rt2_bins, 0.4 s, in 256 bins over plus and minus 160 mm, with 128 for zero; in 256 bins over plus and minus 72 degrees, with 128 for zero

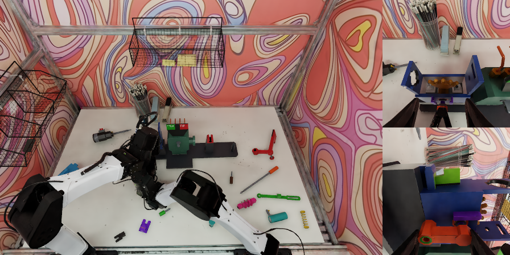R 401 122 84, 100 0 -2, 2 -5 100, 60. L 407 117 175, 86 5 -51, 3 -100 -5, 59. Camera -129 -56 880, 64 0 -77, -1 -100 0

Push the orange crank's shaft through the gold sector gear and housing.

0 126 128 127 128 128 128 123 128 128 128 128 128 128 89
